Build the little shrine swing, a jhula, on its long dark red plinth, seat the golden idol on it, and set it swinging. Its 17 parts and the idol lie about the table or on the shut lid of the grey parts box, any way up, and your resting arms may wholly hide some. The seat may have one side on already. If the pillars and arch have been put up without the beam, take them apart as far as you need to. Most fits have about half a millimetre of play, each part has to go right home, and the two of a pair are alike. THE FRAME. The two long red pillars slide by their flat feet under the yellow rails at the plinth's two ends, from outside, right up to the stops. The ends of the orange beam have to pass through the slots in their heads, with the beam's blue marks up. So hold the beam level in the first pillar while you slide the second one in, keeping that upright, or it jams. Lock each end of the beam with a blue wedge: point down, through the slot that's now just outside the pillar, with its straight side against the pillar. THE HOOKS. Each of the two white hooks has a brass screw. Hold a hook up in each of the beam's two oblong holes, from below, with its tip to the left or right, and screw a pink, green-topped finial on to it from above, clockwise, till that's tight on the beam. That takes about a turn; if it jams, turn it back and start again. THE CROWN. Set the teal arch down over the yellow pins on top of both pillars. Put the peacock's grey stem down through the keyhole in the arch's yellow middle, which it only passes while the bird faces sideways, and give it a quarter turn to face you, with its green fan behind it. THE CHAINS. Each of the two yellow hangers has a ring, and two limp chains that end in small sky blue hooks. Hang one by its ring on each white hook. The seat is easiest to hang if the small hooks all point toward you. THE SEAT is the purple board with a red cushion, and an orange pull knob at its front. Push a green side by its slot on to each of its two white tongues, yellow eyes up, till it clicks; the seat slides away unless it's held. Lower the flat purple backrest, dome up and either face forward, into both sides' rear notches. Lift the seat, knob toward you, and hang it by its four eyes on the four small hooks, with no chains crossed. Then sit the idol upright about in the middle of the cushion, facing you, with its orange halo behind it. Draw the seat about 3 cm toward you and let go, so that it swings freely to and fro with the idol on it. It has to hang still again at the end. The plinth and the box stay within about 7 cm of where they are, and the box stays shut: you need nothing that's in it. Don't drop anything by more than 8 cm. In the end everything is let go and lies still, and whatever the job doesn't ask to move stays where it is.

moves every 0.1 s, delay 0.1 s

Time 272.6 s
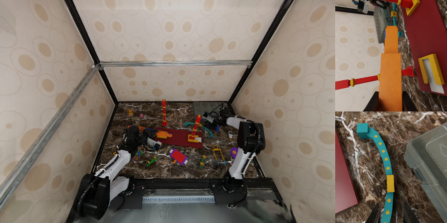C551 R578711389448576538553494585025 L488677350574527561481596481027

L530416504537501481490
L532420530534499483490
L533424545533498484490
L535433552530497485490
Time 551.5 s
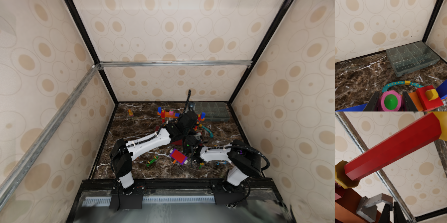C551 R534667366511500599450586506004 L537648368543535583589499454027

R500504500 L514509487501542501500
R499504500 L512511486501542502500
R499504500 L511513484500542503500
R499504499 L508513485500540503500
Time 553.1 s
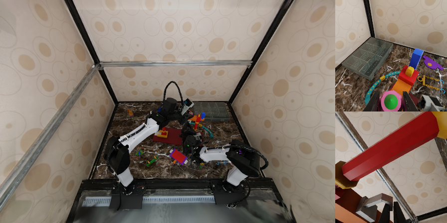C551 R534667366510498599448585507004 L538648367586537535538500407027

R501502500
R501502500
R501502500
R501502500
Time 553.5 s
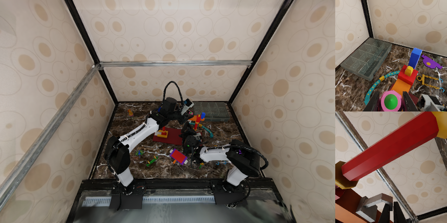C551 R534667366510498599448585507004 L538648367587537534536500407027

R501502500 L500503499499499501490
R501502500 L501506498498498503490
R501502500 L500506497497498506529
R501502500 L500507496495498508529
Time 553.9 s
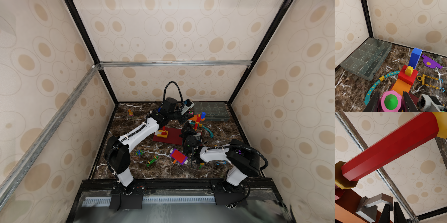C551 R534667365510498600448585507004 L538650367585541533537499407045

R501502500 L501495498496498509519
R501502500 L501480500498497509500
R501502500 L498463502502489503500
R501502500 L494447501507482497500
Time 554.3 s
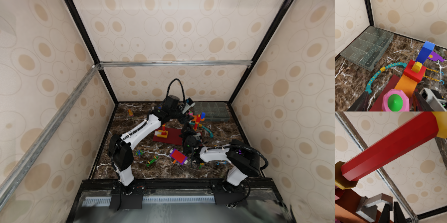C551 R534667365509498600448585507004 L537649370578551536543499410055

R501502500 L492456500508472494500
R501502500 L490460502508464492500
R501502500 L490466504507459492500
R501502500 L490474507506456493500
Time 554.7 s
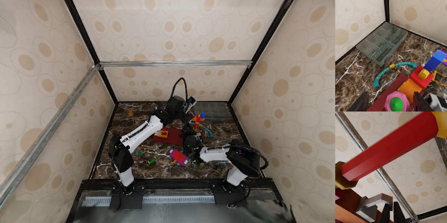C551 R534667365510498600448585507004 L537648368562554557566504425055

R501502500 L489476508506454493500
R501502500 L486476506507454492500
L488478505507455492500
L488481503508456491500
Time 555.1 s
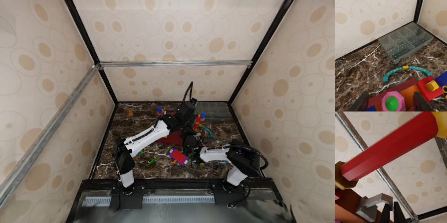C551 R534667365510498600448585507004 L536648368538553576587508451055

L491483503507463490500
L493486502507470489500
L495491501505480489500
L499493500505489490500
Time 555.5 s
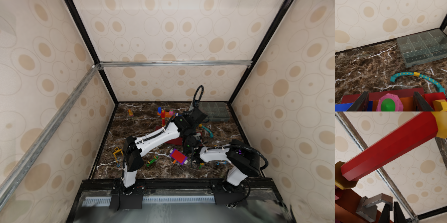C551 R534667365510498600447585507004 L536650370515550585597507479055

L500490498504494491500
L501490497504496493500
L501490497504497494500
L502490497504497494500
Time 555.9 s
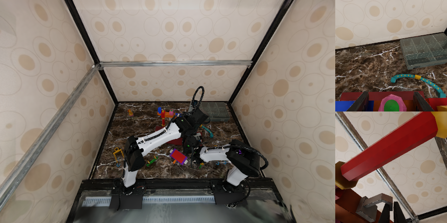C551 R534667365510498600447585507004 L536650370514549586598505481055

L502490497504498494500
L502490497504498494500
L502490497504498495500
L501490497502499496500
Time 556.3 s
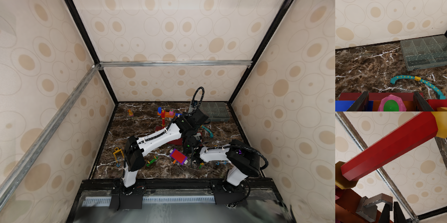C551 R534667365510498599447585507004 L537651370514547587598504483055

L500490497502500497500
L498490499502500497500
L497490500
L497490500
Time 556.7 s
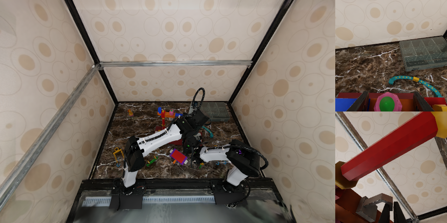C551 R534667365510498599447585507004 L537650369514547587598502482055

L498491500
L498494500
L499498500
hold
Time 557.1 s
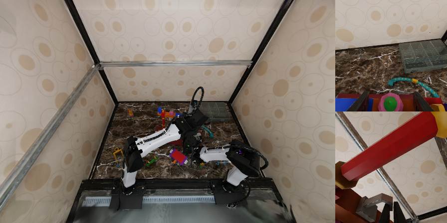C551 R534667365510498599447585507004 L537648369515545588599501483055

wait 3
L500501500
L500502501499500500495
L500504500499500500495
L500504500499500500490
L500504500499500501490
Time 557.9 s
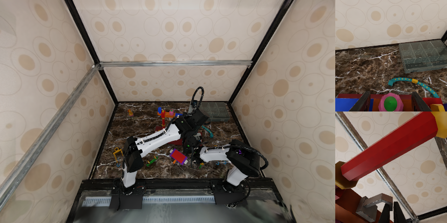C551 R534667365510498599447585507004 L537648369515545588599501483047

L500504500499500501490
L500504500499500501490
L502503500499501500490
L504502501499502499490
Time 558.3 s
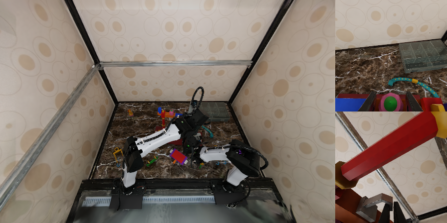C551 R534667365510498599447585507004 L537648369515545588599501483032

L507501500500507499490
L511501499500512498490
L515501497500521498495
L518502495500529498495
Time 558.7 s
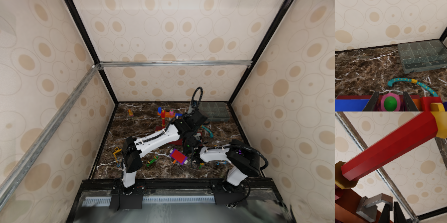C551 R534667365510498599447585507004 L537648369523544587597500475028

L519504493500535499495
L519506491500539500505
L518508489499541501500
L517510487499542502500
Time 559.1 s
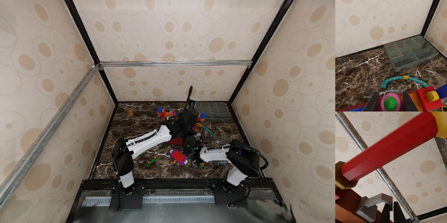C551 R534667365510498599448585507004 L538648368545543578587499450028

L516512485499543503500
L514513484499543503500
L513515483499543503500
L510517482498542504500
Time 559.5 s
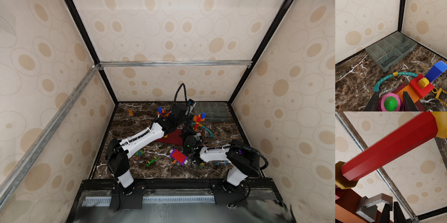C551 R534667365510498599448585507004 L538648368568543559565500424028

L508518481497542504500
L507519481496542504500
L506520481495541504500
L504520481494540504500
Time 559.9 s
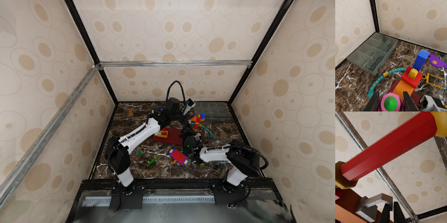C551 R533667365510498600448585507004 L539648367584543534536502407028

L503516483494537504500
L501512486493534504500
L501508492495526503500
L502504498498519501500
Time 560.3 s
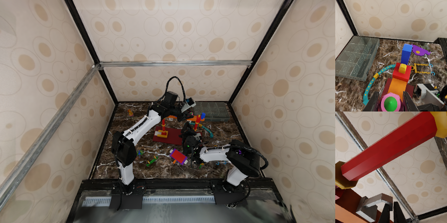C551 R534667365510498599447585507004 L539649366588546509509502400028

L501504498499512500500
L501503499499508499500
L501503499498506499500
L502503499498506498500
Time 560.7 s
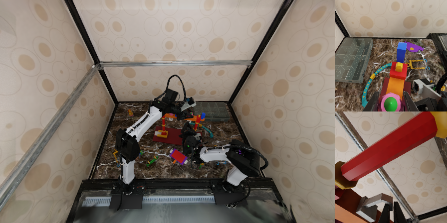C551 R534667365510498599447585507004 L539649366588547504503503400028

L502503499497505498500
L502503499497505498500
L502503499497504499500
L502503499498503499500
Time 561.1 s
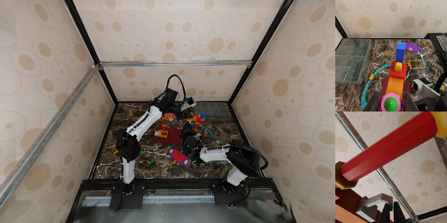C551 R534667365510498599447585507004 L539649366589547500500502400028

L502503499
L502503499
L502503500
L502503500
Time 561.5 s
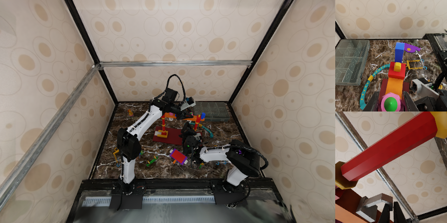C551 R534667365510498599447585507004 L539649366589546499498501400028

L501503500
L501503500
L501503500
L501503500
L501502500
L500502500
L500502501
L500502501
L500502501
L500502500
L500502500
L500502500
L499502501
L499501500499500501490
L500500500
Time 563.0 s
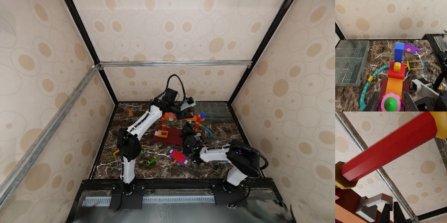C551 R534667365510498599448585507004 L539649366589545499498501400028

L499497498498500501529
L498495497498500502529
L499487500499497502518
L501473502502495501500
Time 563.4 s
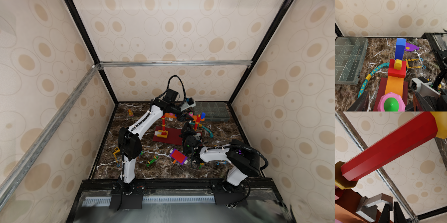C551 R534667365510498599448585507004 L540651367588548498499497400055

L499461506507487497500
L497458508510480495500
L493464508508469495500
L490459509508460493500
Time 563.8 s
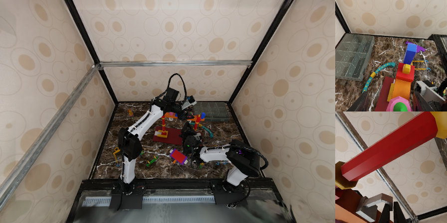C551 R534667365510498599448585507004 L539650368585551514518498402055

L488456509509455492500
L486457510508452491500
L484462512507452491500
L481468513506453492500
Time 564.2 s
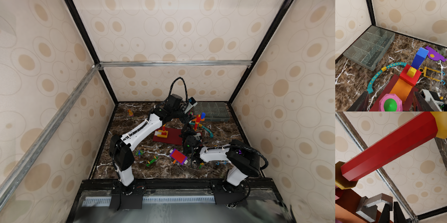C551 R534667365510498599448585507004 L539648367572551547554501416055

L481474514506453494500
L481478514505452496500
L479479511506451496500
L478481509506450496500
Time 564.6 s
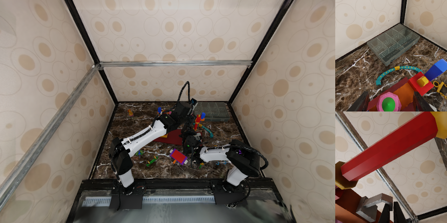C551 R534667365510498599448585507004 L538648367551551569579503439055

L481486507506453496500
L482489505506456496500
L484490505505468495500
L487490505504478494500
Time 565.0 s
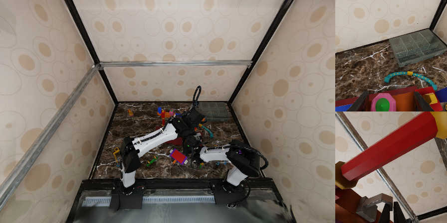C551 R534667365510498599448585507004 L539651368520549585597504475055

L490491502504488495500
L493493501503493497500
L494493500503496499500
L494493500503496499500
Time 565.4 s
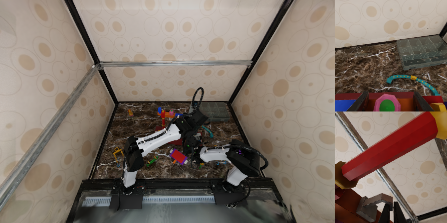C551 R534667365510498599448585507004 L538651369518548586598501479055

L494493500503497500500
L494493500503497500500
L494493500503497500500
L494493500502497500500
L494493499502497500500
L495493499
